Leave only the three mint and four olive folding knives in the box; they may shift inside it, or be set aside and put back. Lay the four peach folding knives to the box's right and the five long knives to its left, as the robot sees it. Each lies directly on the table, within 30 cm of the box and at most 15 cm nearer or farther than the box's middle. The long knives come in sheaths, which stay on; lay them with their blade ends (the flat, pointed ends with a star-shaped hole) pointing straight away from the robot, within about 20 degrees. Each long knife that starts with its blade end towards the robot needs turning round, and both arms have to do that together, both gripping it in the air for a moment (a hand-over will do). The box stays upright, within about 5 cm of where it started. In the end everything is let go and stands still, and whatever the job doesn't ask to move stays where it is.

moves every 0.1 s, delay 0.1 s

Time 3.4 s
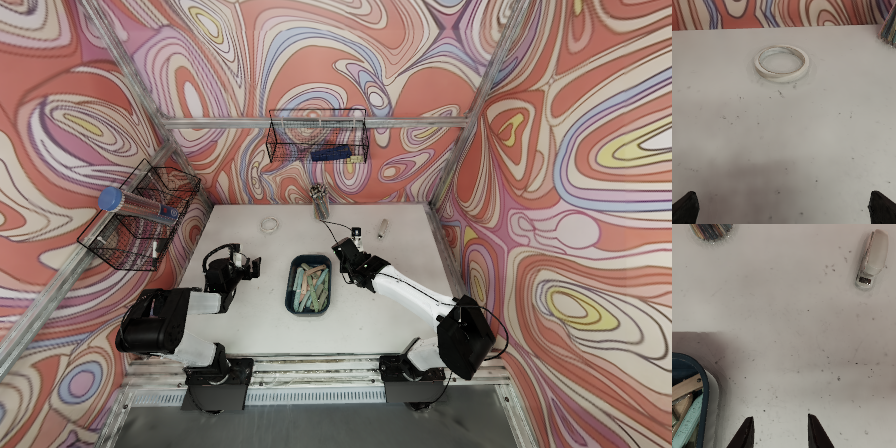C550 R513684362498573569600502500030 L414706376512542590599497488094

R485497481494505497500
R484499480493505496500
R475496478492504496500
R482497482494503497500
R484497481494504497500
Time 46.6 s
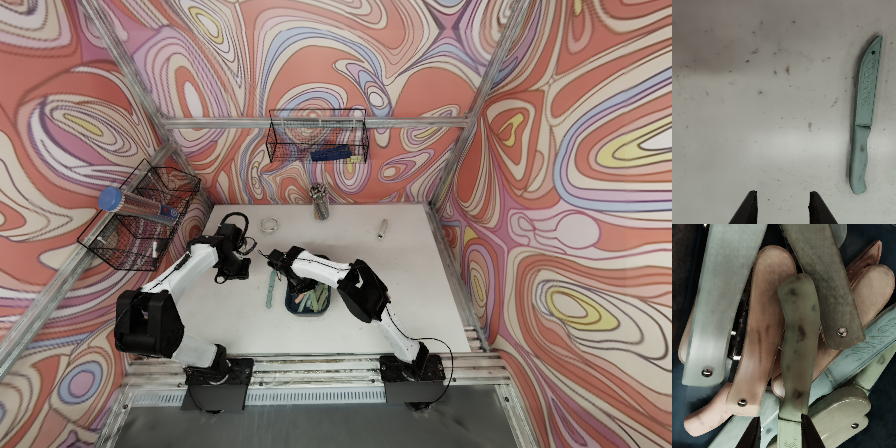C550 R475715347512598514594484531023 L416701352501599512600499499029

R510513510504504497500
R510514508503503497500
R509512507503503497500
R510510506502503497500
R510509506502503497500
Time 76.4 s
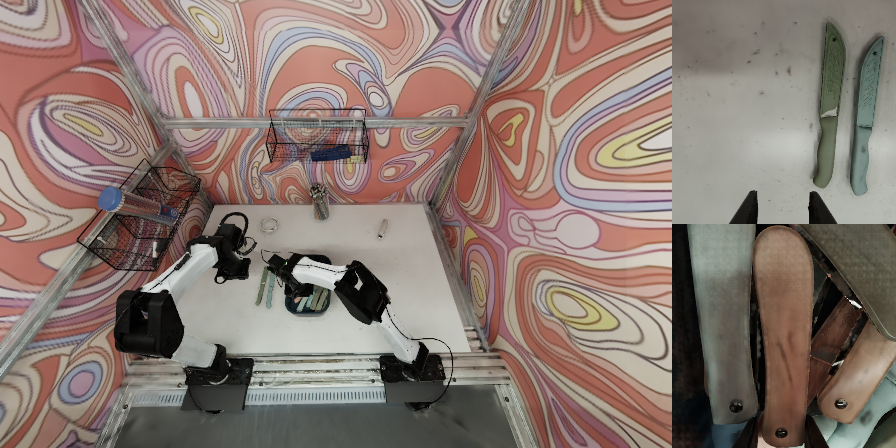C550 R468721345499599513600501501026 L416701352500599512600500499028

R503501499
R503501498
R503501499
R503501499
R503501498
R503501498
R503501499
R503501499
R503501499
R503501499500500499474
R503501499500500499474
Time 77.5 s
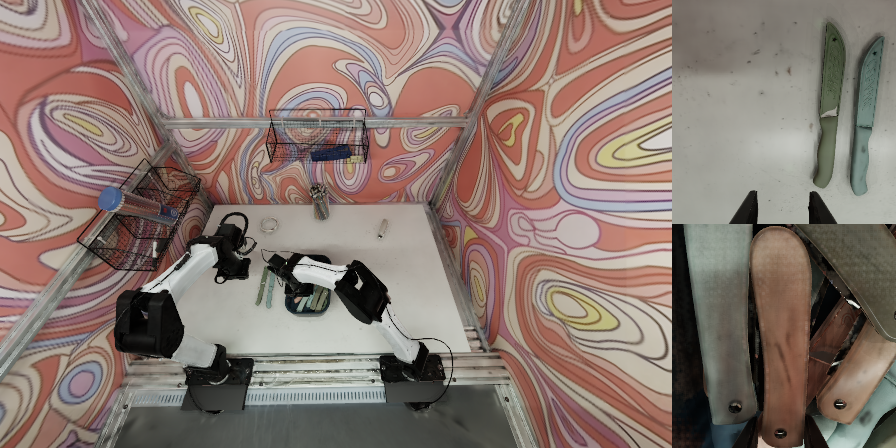C550 R469721345499599513600501500021 L416701352500599512600500499028

R501501499500499499479
R501501499500499499479
R501501499500499499479
R501494499
R501487499
R501470499
R501454500
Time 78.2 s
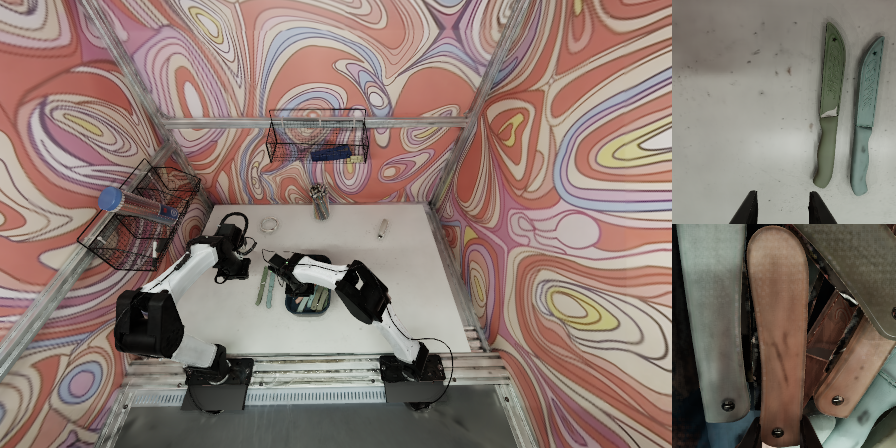C550 R470720344502599511600498500021 L416701352500599512600500499028

R496440504
R489431509504500506490
R488438509505499507490
R489447507505499507490
R491462505505499506490
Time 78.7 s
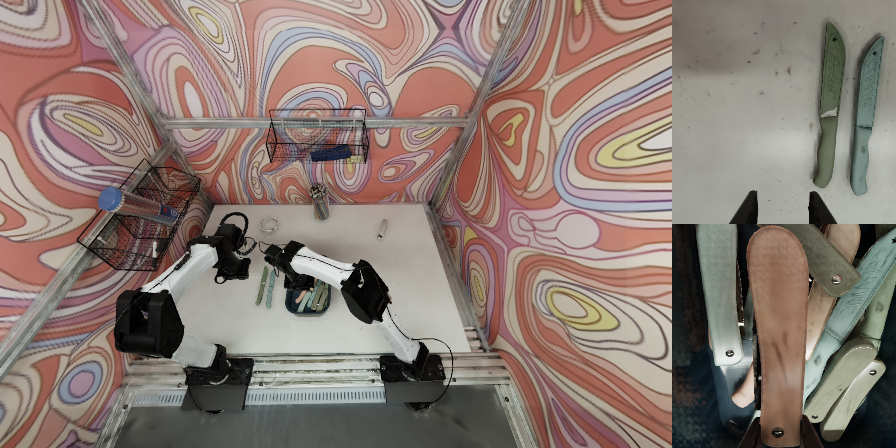C550 R472706344506600508600494499021 L416701352500599512600500499028

R489470505505499507490
R487475507506499508490
R484476509507499509490
R483476510507499510490
R482476510507499510490
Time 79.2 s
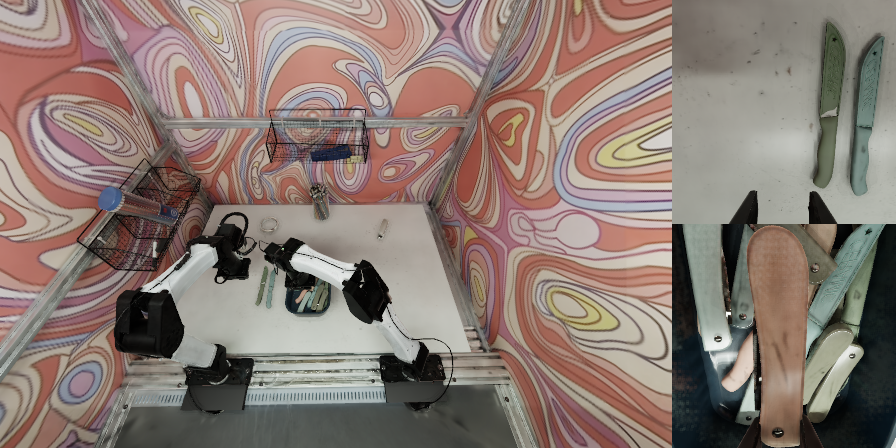C550 R473704343509599506600491500021 L416701352500599512600500499028

R484478509507499509490
R487483507506499508490
R491490505504499505490
R495498503502499502490
R497503501
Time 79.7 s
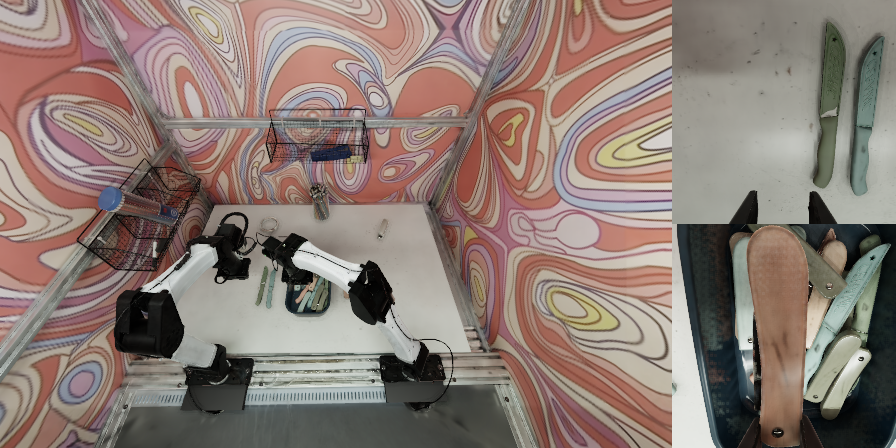C550 R470697345500599513600500499021 L416701352500599512600500499028

R499504500
R500504500
R500504500
R500504500
R500504500
R500504500
R500504500
R500504500
R500505499
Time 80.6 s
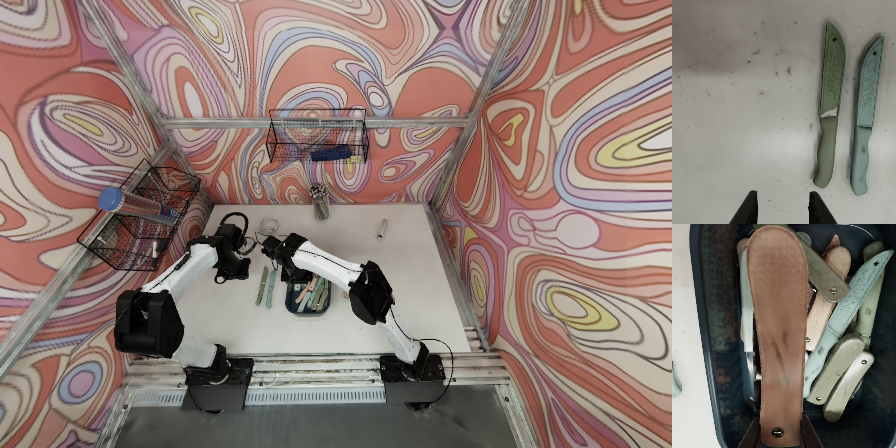C550 R469697346499599513600501500021 L416701352500599512600500499028

R501505499
R501504499
R501503499
hold
hold
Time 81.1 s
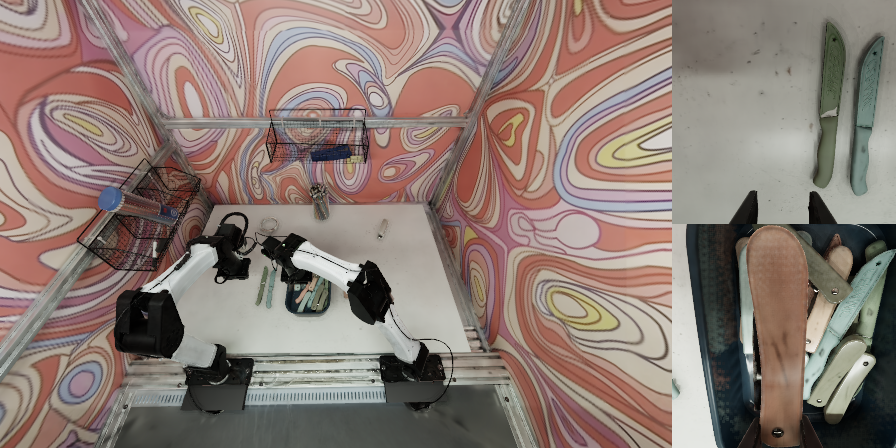C550 R469698346500599513600500500021 L416701352500599512600500499028

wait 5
R508499499
R514498498
R527495497
R534485498501499503490
R539476502502500506490
R539474505503500508490
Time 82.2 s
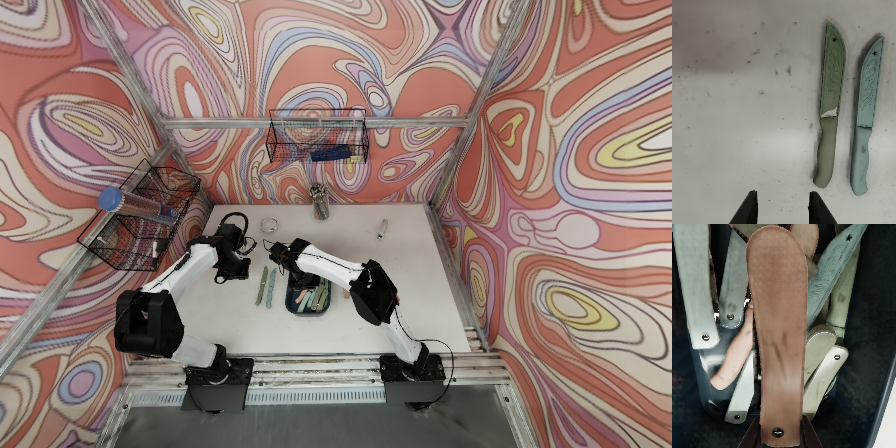C550 R481701343506599509600493500021 L416701352500599512600500499028

R528480503503499507490
R528490500502498506490
R530496498501497506490
R526497498501498505490
R527497501502498506490
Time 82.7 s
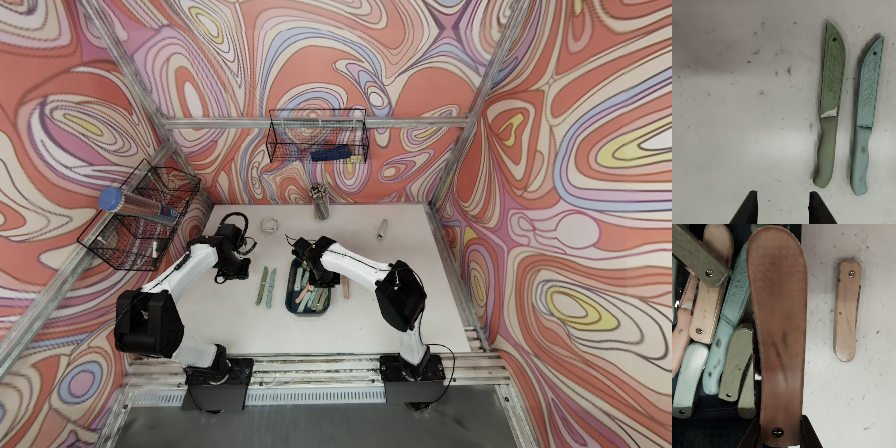C550 R497700342506599508600494500021 L416701352500599512600500499028

R526499502503498507490
R525501499502498506490
R527503500501498506490
R527505501502497507490
R528507499502497507490
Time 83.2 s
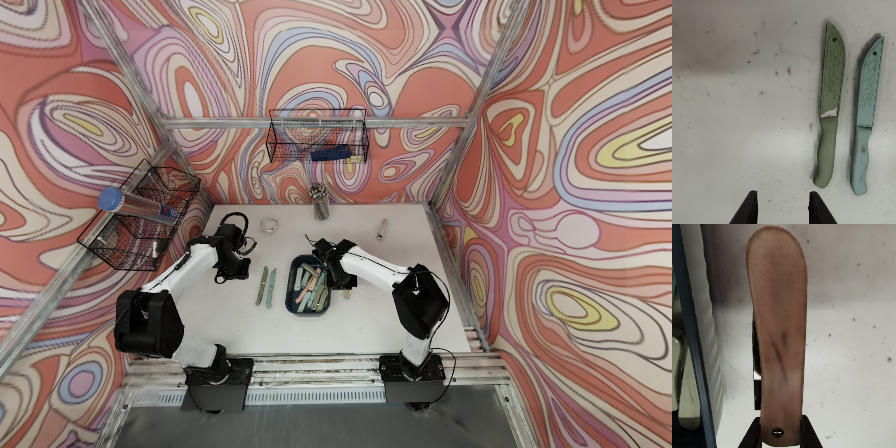C550 R510704342505600508600495500021 L416701352500599512600500499028

R525513500502497506490
R518518502502497507490
R514522502502497507490
R505522503502497507490
R496517505503497507490
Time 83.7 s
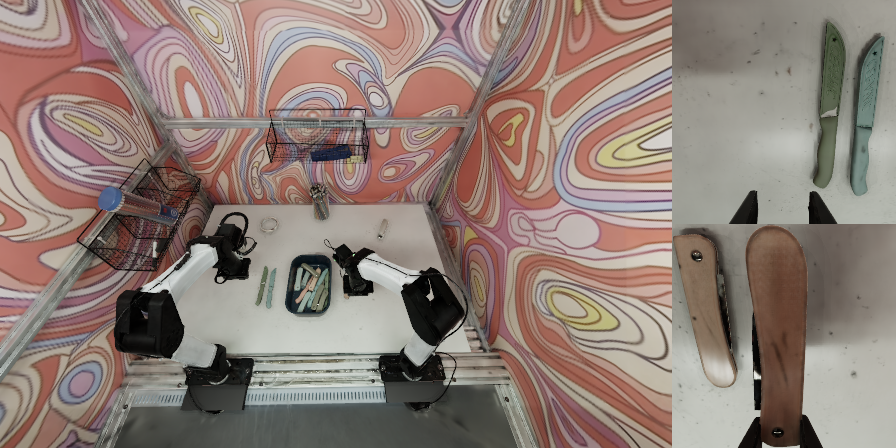C550 R523715340506600505600494501021 L416701352500599512600500499028

R490513508504497507490
R490512506503498506490
R493513503501499505490
R494512501501499504490
R494511501500499504490
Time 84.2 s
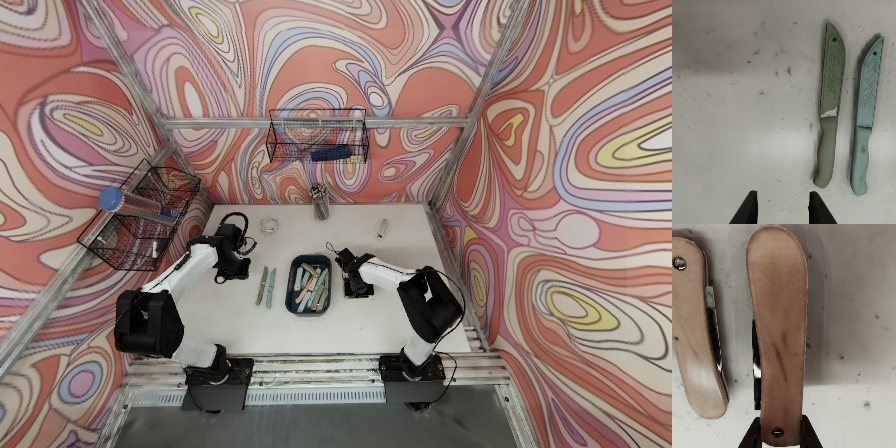C550 R522720342503600509600497503021 L416701352500599512600500499028

R495508501500499504490
R495507501500499504490
R495508499500500504490
R496509499500500504490
R496507499500500504490
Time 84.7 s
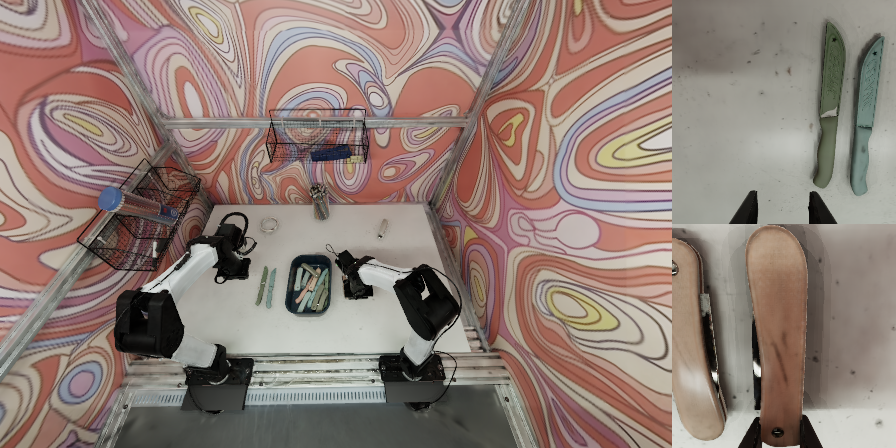C550 R521723342503600509600497503021 L416701352500599512600500499028

R496503499500500504490
R495501500500500504490
R496501499499500503490
R496501498499500503490
R496501498499500503490
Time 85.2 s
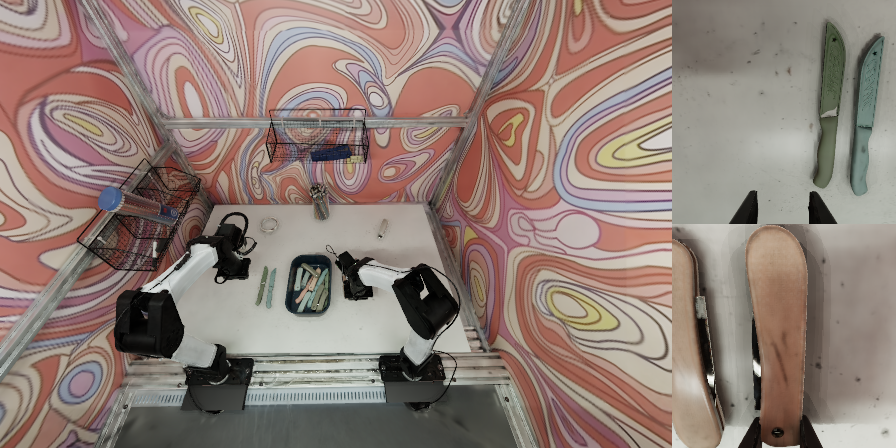C550 R521724342502600510600498503021 L416701352500599512600500499028

R497500499499500503514
R498500499499500502509
R499500499499500501508
hold
hold
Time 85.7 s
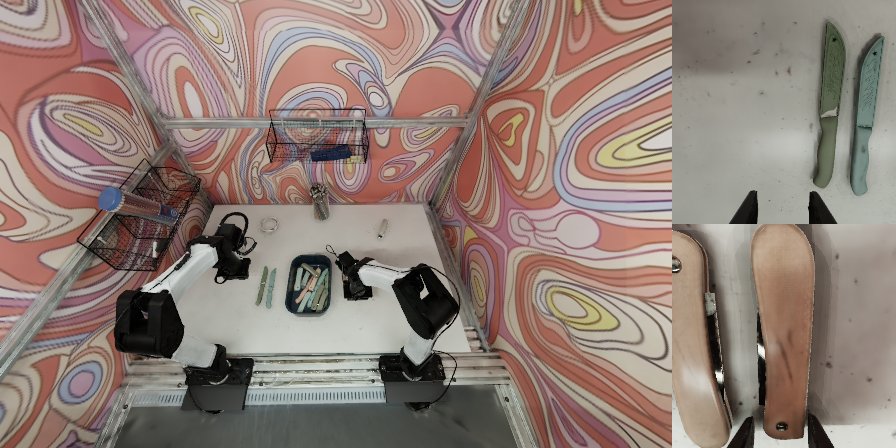C550 R520724342499600509600500504030 L416701352500599512600500499028

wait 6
R501490499
R500480497
R500467497
R497454499
R489446509503507501500
R483446514503514500500
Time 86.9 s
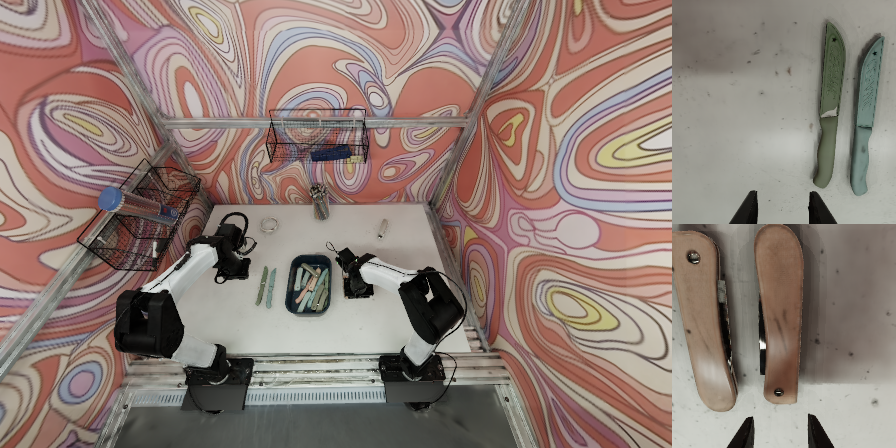C550 R520714342499600509600501503030 L416701352500599512600500499028

R475460518501515499500
R471476517500514498500
R473492514497513496500
R472495515498512496500
R469491519500512497500
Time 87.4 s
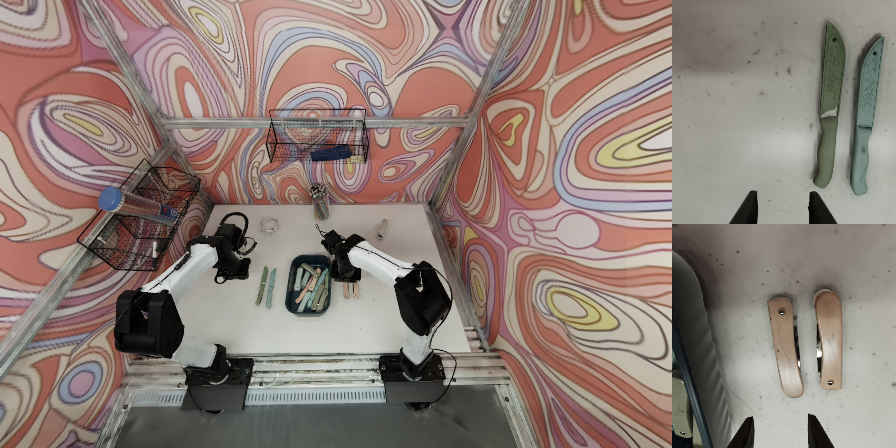C550 R507704351499600510599502488030 L416701352500599512600500499028

R469489520501511498500
R468489520501511498500
R469491520501511497500
R471492518500511496500
R482495510500508496500
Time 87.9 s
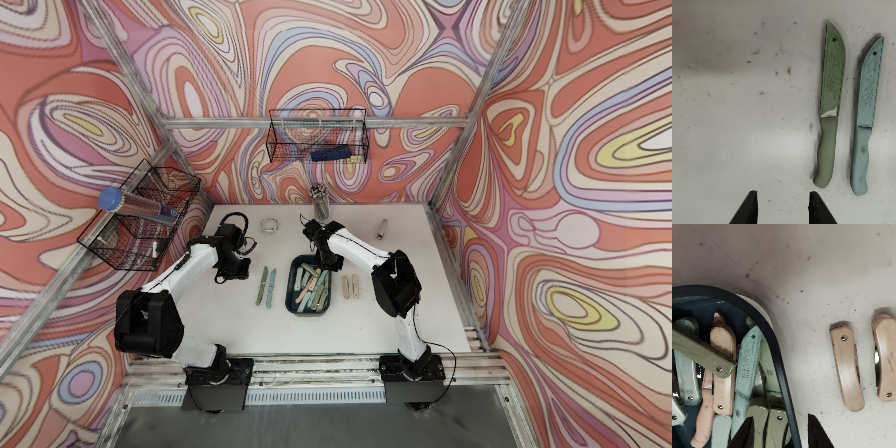C550 R492700362499599512597503478030 L416701352500599512600500499028

R487495506500507496500
R490495504499507496500
R486494508500507497500
R486497506500506497500
R490499503500505496500
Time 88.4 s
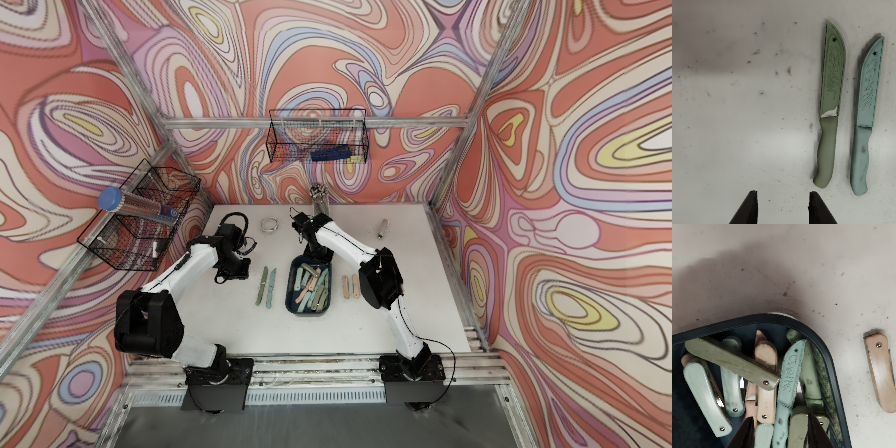C550 R485699367500599512596503471030 L416701352500599512600500499028

R495499500500503496500
R496498500500503496500
R496498500500503497500
R494498502501503497500
R493499501501503497500
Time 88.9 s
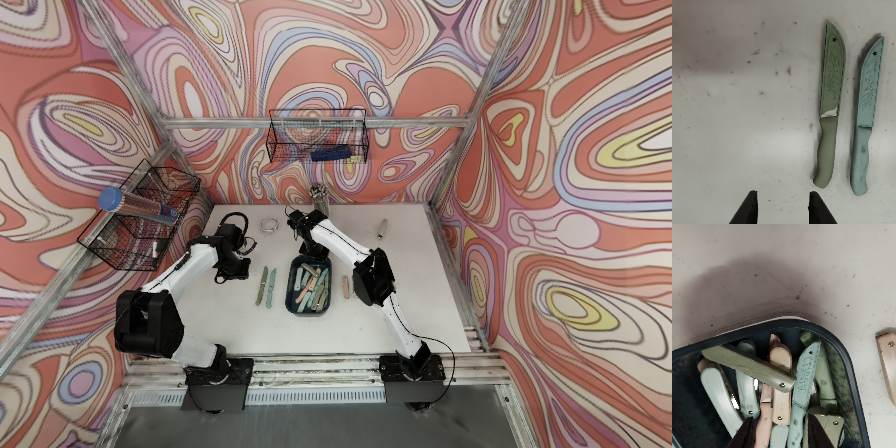C550 R483698369501599511595502468030 L416701352500599512600500499028

R493500501500503497500
R495500499500502497500
R499501498500502497500
R501501496500501496500
R500500497501501497500
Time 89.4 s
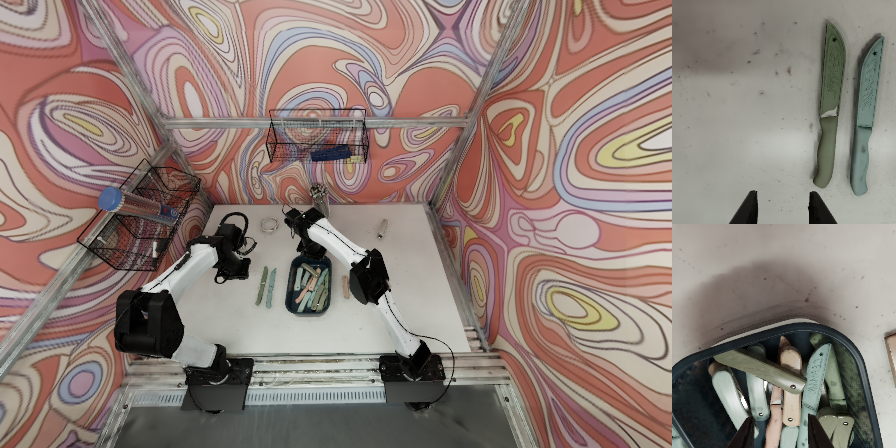C550 R481698370502599511594502467030 L416701352500599512600500499028

R499500497501501497500
R499500498
R499500498
hold
hold
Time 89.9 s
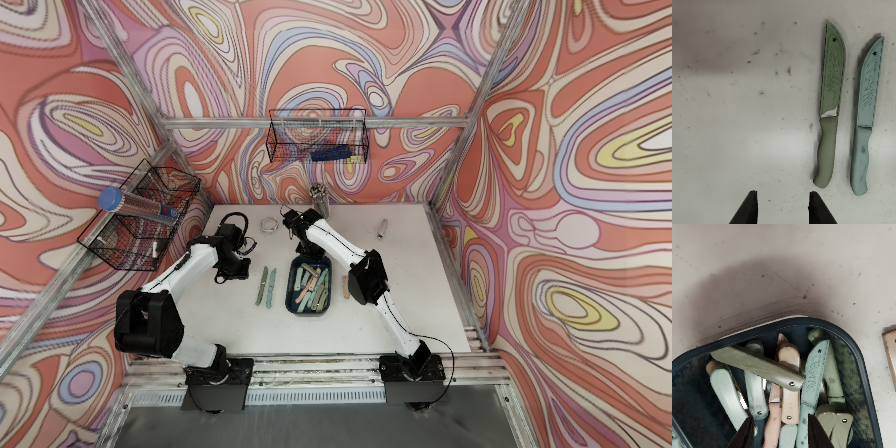C550 R481698369504599511594500466030 L416701352500599512600500499028

hold
hold
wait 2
R499502500499496500500
R498504500499492500500
R498506499498486500500
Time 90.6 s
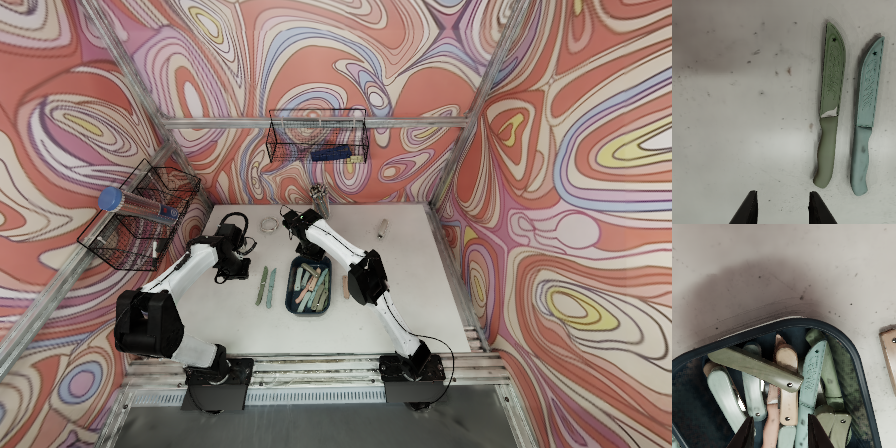C550 R481698369505599511594499467030 L416701352500599512600500499028

R497508498497480500500
R496512497497475499500
R495512497496473500500
R493512497496471501500
R492511497496470501500
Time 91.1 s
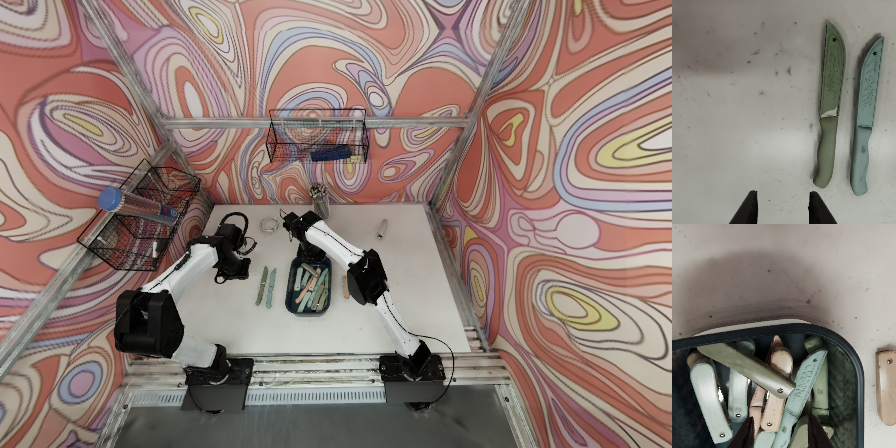C550 R481701369506599510600495492030 L416701352500599512600500499028

R492513496495470501500
R492513496495470501500
R492516495495470501500
R492518494494469500500
R492518494494469500500
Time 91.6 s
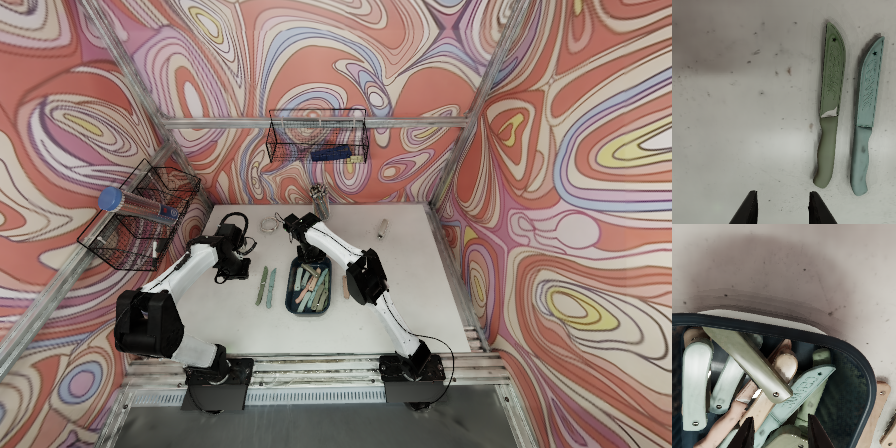C550 R480704368505600508597494525030 L416701352500599512600500499028

R491516494494469501500
R491514494495469502500
R490513494495469502500
R491516494495470501500
R490517494494470501500
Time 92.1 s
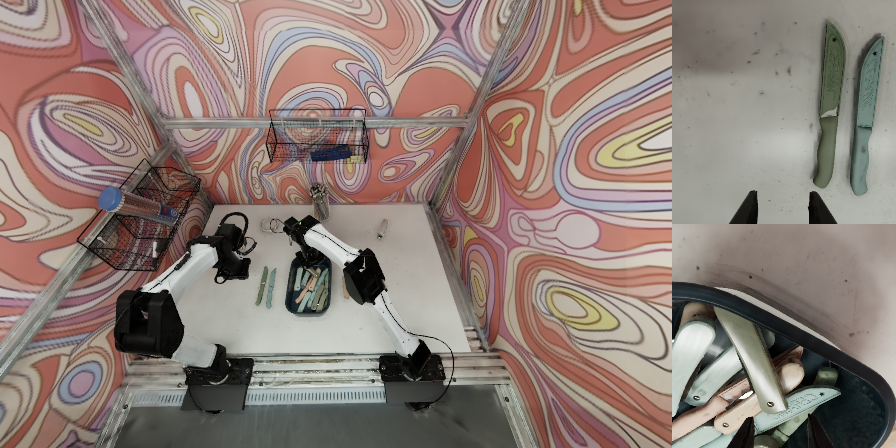C550 R480709367505600505583493555030 L416701352500599512600500499028

R492523495495476502500
R492527496496481503500
R494524497497488503500
R494520498498492504500
R493516500499495505500
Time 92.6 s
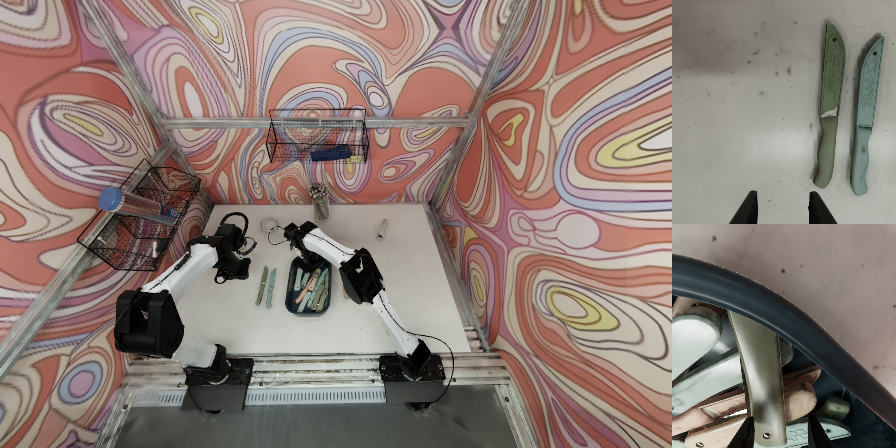C550 R479717367507600502570493571030 L416701352500599512600500499028

R494516499498497504500
R495511499498497504500
R496510499498498503500
R497510498498498503500
R497508498498498503500
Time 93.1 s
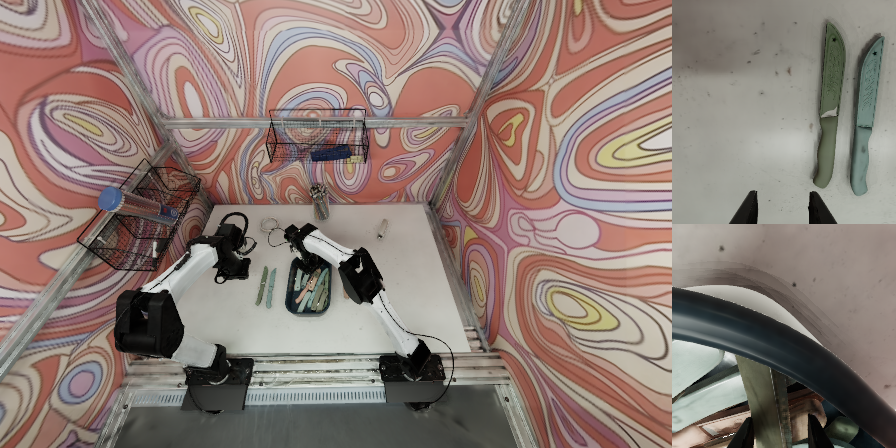C550 R478719367505600502569495572030 L416701352500599512600500499028

R498507498498498502500
R498505498498498502500
R498505498
R499504498
R499503498499500501470
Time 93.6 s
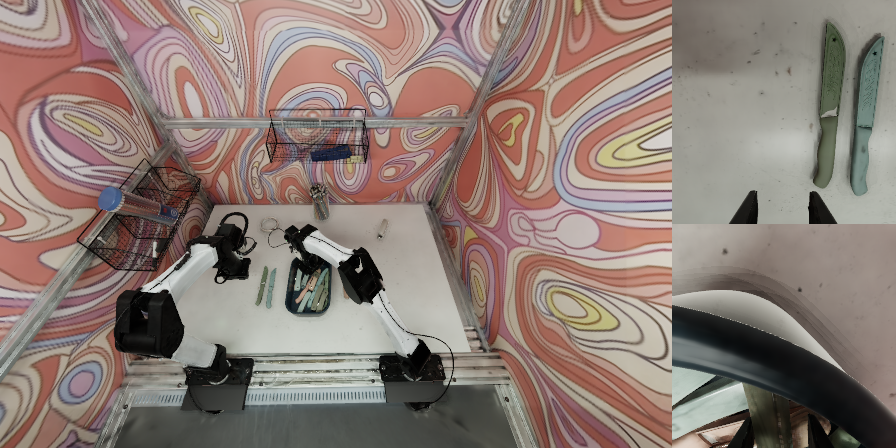C550 R478720367504600502568495573030 L416701352500599512600500499028

R499503497499500501470
R500504499499501500483
R501504500500501500483
R501504500500501500483
R501496499
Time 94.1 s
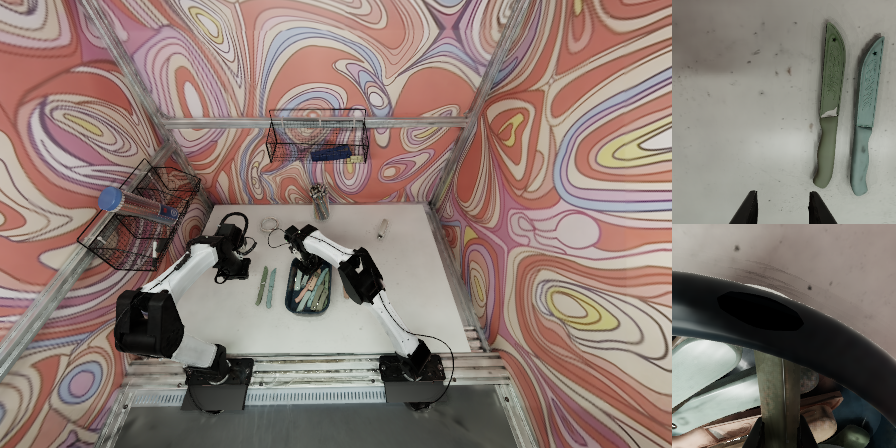C550 R478720366503600501568497574017 L416701352500599512600500499028

R500489499
R500473498500500500490
R498457497502500502490
R498443497503500503490
R499435496504501504490
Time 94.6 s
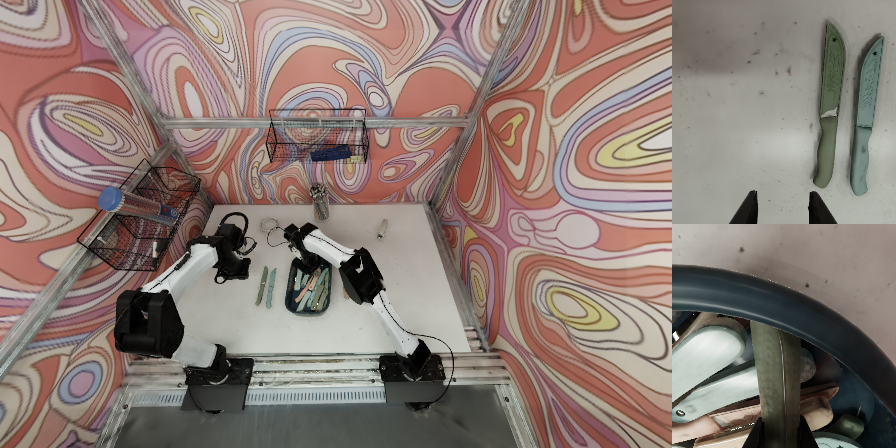C550 R478716366503600501568497574017 L416701352500599512600500499028

R500436495505501504490
R500441494505500504490
R501452494504500504490
R500460495504500504490
R500465497504501503490
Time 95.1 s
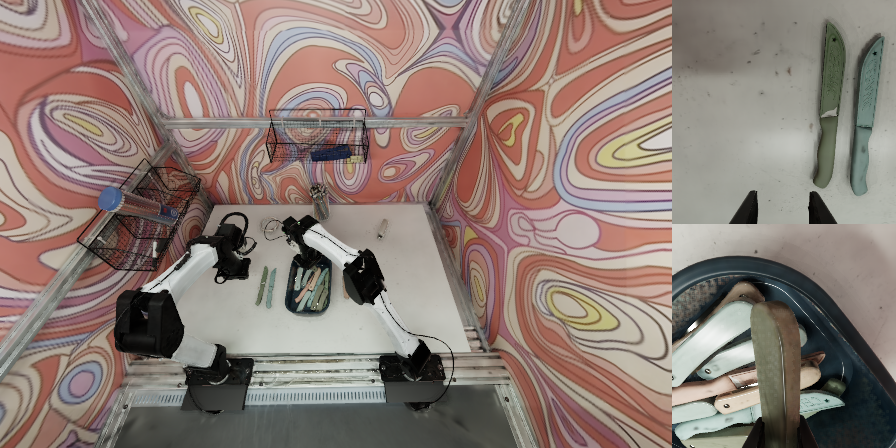C550 R477707365502600502567497574017 L416701352500599512600500499028

R500466497504501503490
R499467498504501504490
R499467498504501504490
R498470499505500504490
R498477500504500503490
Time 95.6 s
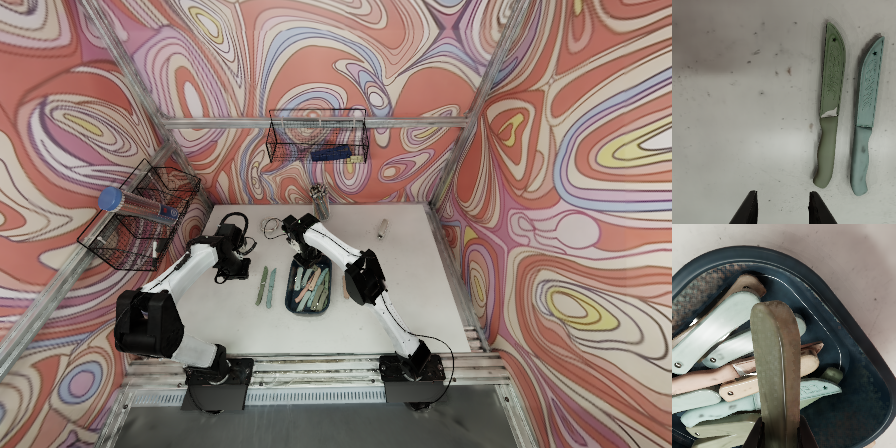C550 R478701365500600504568497573017 L416701352500599512600500499028

R499490500
hold
R502508500
R501508500
R501508501
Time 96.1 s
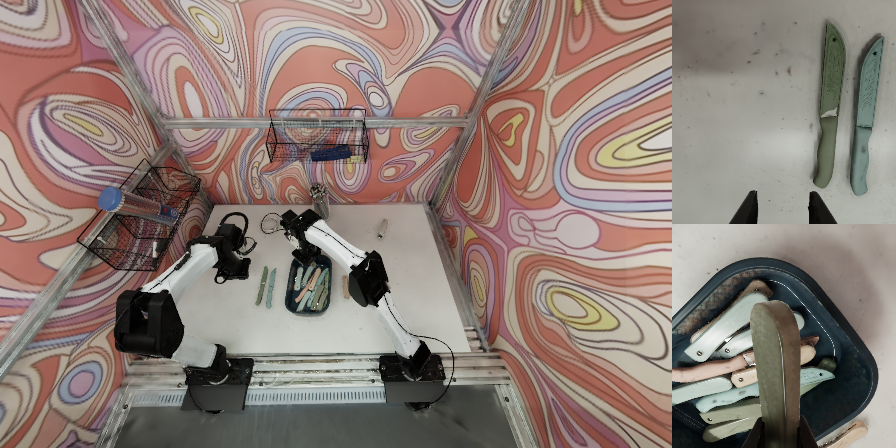C550 R477696365497600507568497573017 L416701352500599512600500499028

R501508500
R501508501
R501508500
R501507501
R501507501
R500505502
R500504502
R500503502
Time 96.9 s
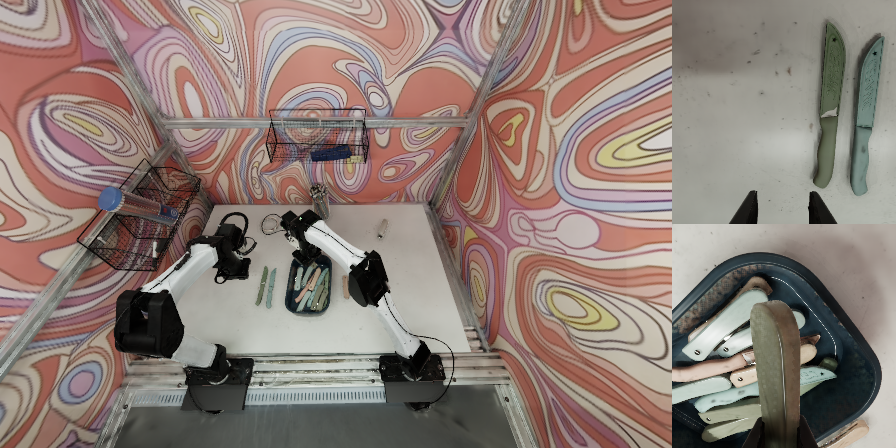C550 R477697364498600506568497573017 L416701352500599512600500499028

hold
hold
hold
R499500497500504500490
R498500493500508500490
R497501486500515501490
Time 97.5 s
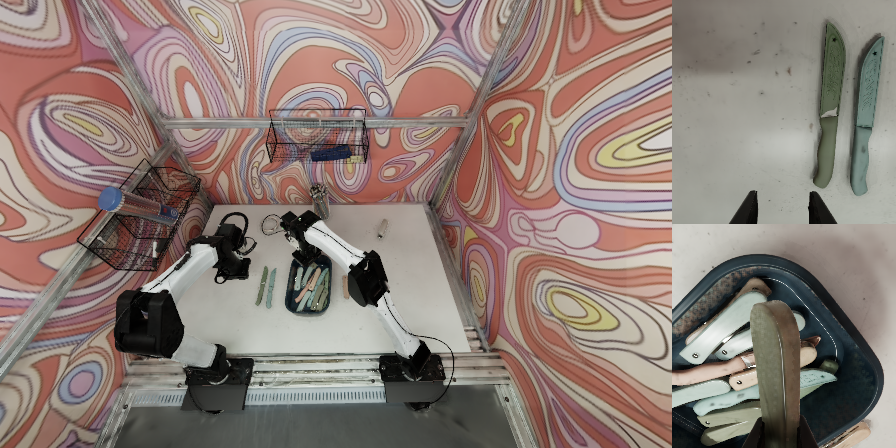C550 R477699364499600505570497572017 L416701352500599512600500499028

R495500480501521501490
R492494476502525503490
R489482478505527505490
R488476480507529507490
R490477481507531506490
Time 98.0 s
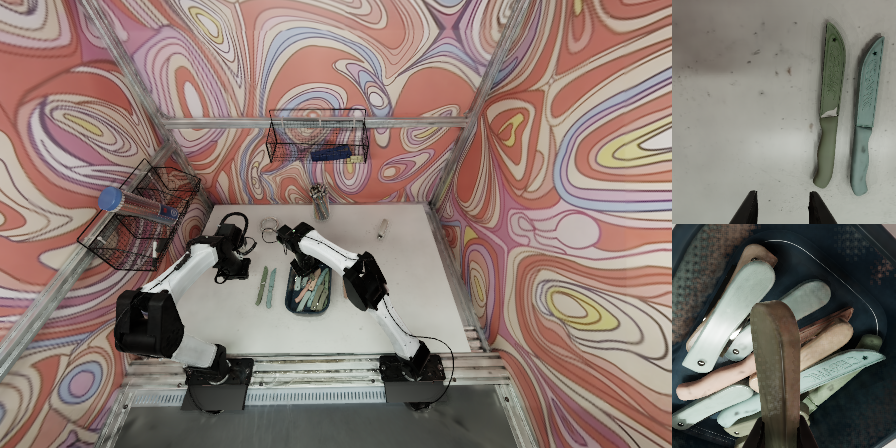C550 R476705355504600502586496551017 L416701352500599512600500499028

R492481480506531505490
R492484479505531505490
R493485478504531505490
R493484478505532505490
R492483479505532505490
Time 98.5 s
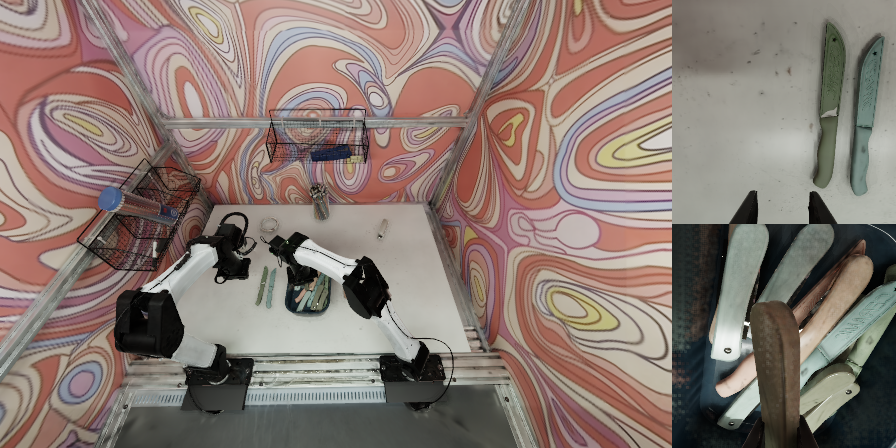C550 R473706346505600503598495518017 L416701352500599512600500499028

R492483479505532505490
R493484479505531504490
R495485478504531504490
R495490478504531504490
R496496478504531504490
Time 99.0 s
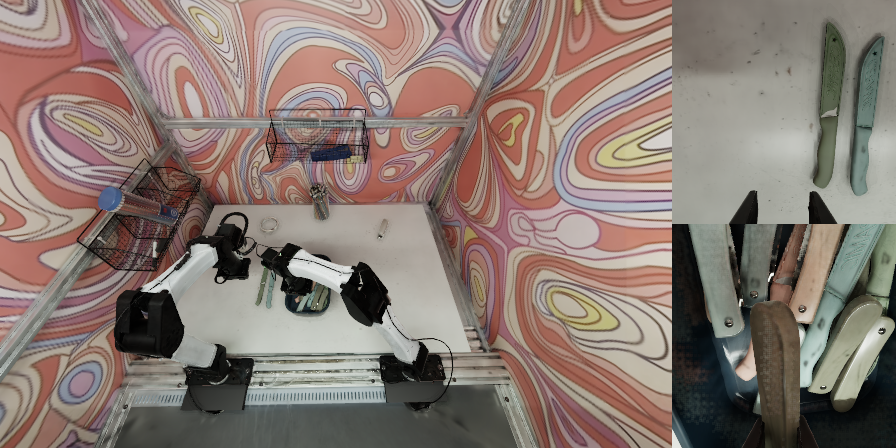C550 R470707337506600504598495483017 L416701352500599512600500499028

R496504486504524504490
R497509493504516504490
R497508500504509504490
R496506503504506504490
R496499503504503504490
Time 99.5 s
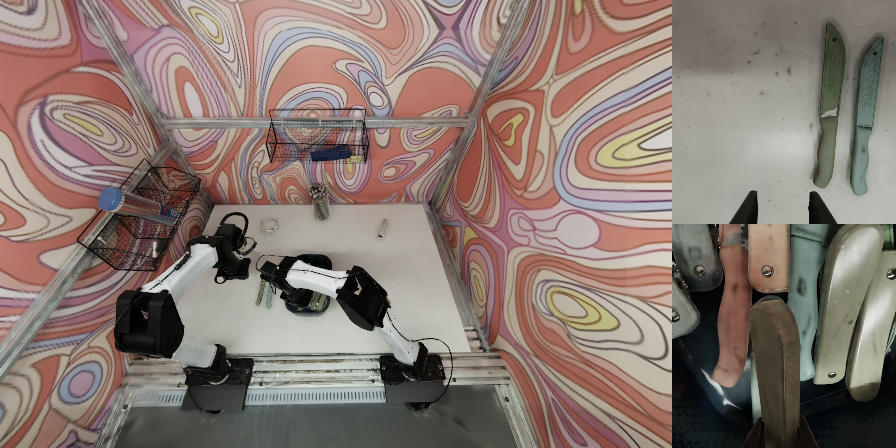C550 R470715332506600504593495464017 L416701352500599512600500500028

R497499502504502503490
R499500501503501502490
R499500501503501502490
R499499501503500502490
R500499501
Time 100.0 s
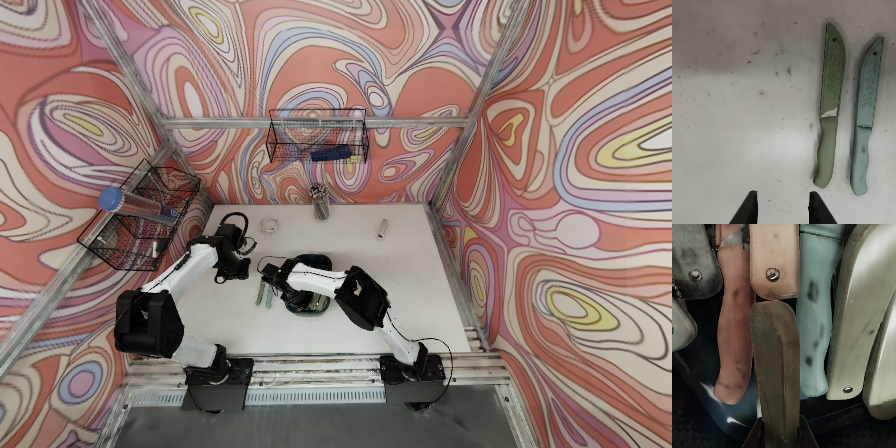C550 R469718333504600505593498462017 L416701352500599512600500499028

R500499501
R500500501
hold
R501497499
R502497498
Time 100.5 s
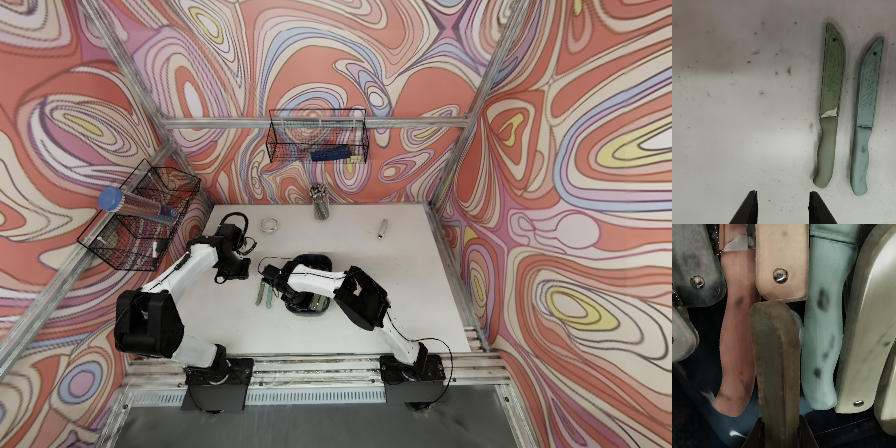C550 R469720334503600507593500462017 L416701352500599512600500499028

R502497497
R502497497
R502496497
R502497497
R502497497499500499514
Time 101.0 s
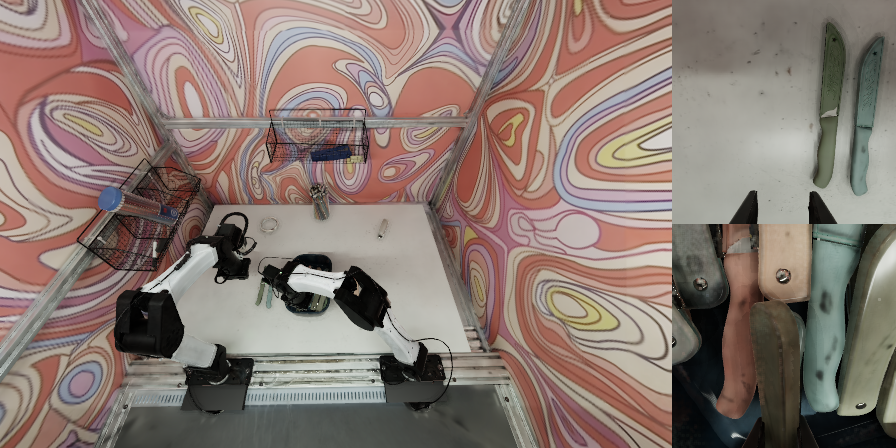C550 R469720334503600508593500462017 L416701352500599512600500500028

R502497497499500499511
R502496497499500499509
R501497498
R500497499
R499497499
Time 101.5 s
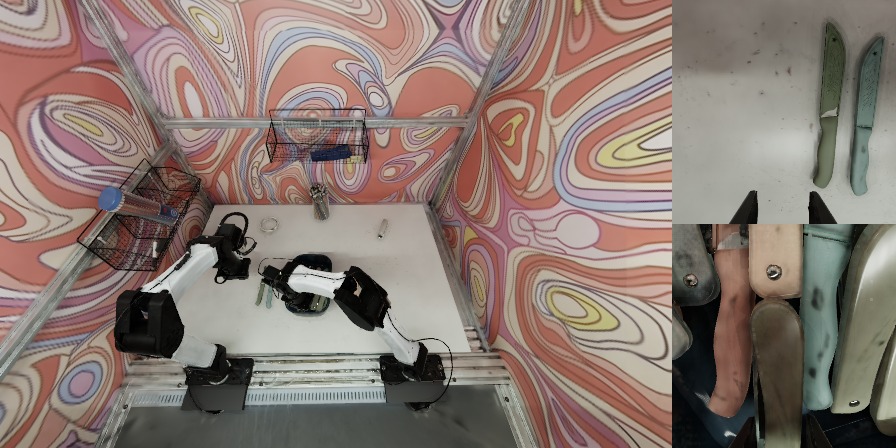C550 R469720333504600507593498462028 L416701352500599512600500500028

R499497500
R498497501
R498497501
R498497501
R498497501
R498497501
R498497501
R498497501
R498497501
R498497501
R499498501
hold
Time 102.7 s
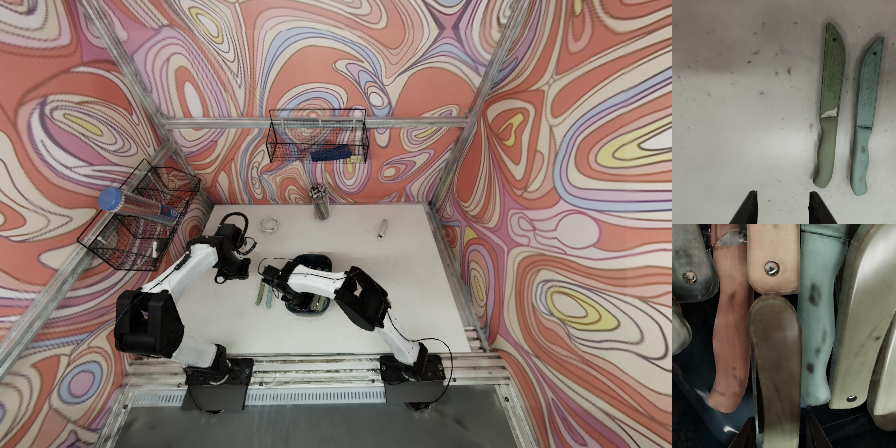C550 R469719333504600506593499462028 L416701352500599512600500500028

hold
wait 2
R500489499
R499478499
R501457503
R504443508
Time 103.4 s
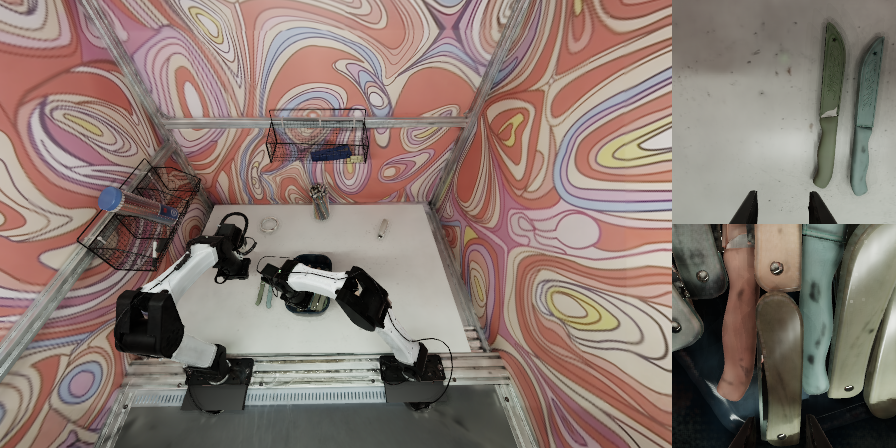C550 R468713333503600507593500462028 L416701352500599512600500500028

R512452519501500499500
R520470529500500497500
R528488537499499494500
R525499530499499493500
R520506531499497493500
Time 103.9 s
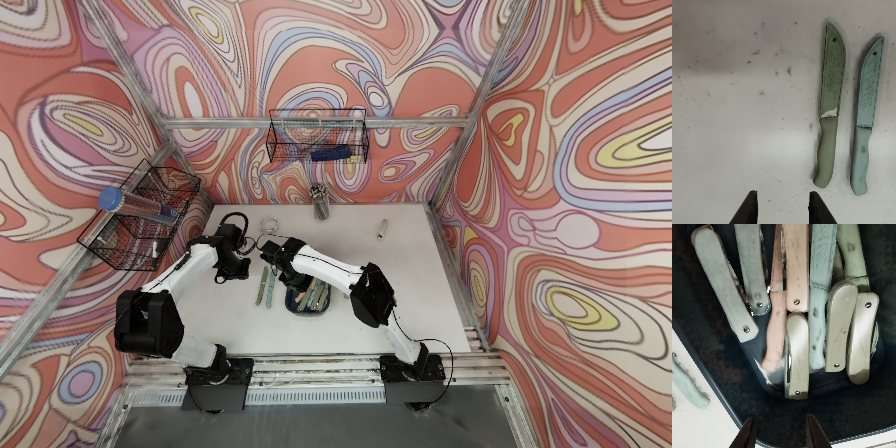C550 R471695344498599510591506459028 L416701352500599512600500500028

R519513533499496493500
R518515540500495493500
R517517534500496493500
R517517534500497493500
R515517530499496493500
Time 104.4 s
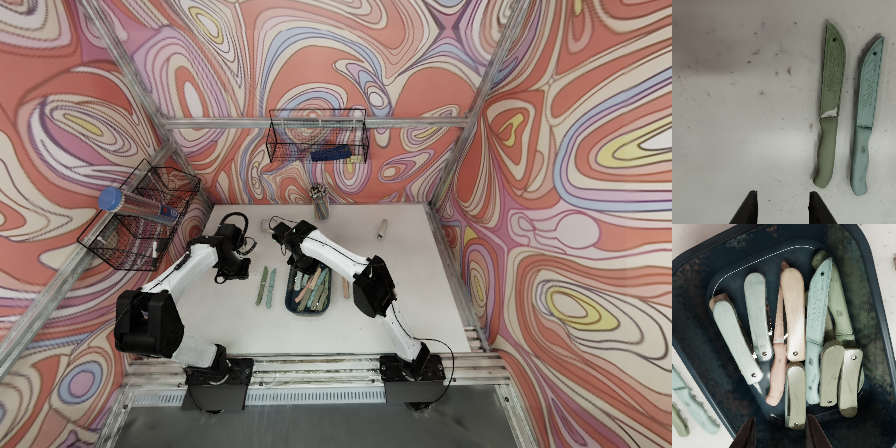C550 R476694356499599511592505460028 L416701352500599512600500500028

R513516529499496494500
R512518525499496493500
R514518522499497493500
R511518516499498493500
R510519514499498494500
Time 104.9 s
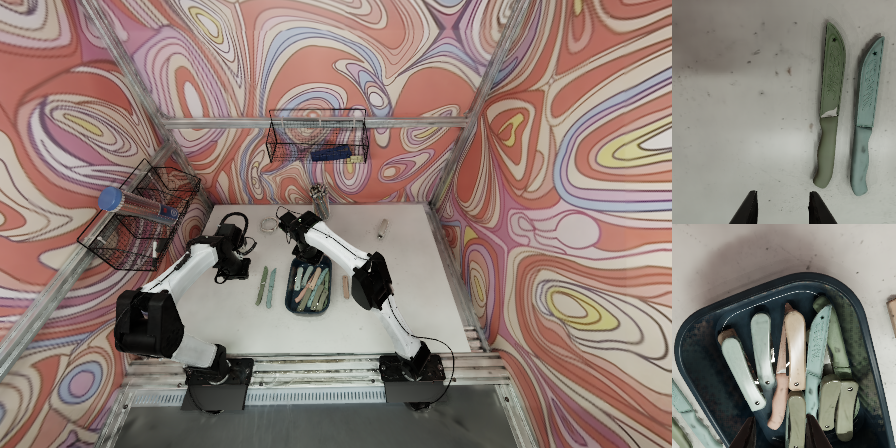C550 R479693364500599512593505463028 L416701352500599512600500500028

R508518513499498494500
R508519514499498494500
R509519516499499495500
R510519515499499494500
R509519515498499494500
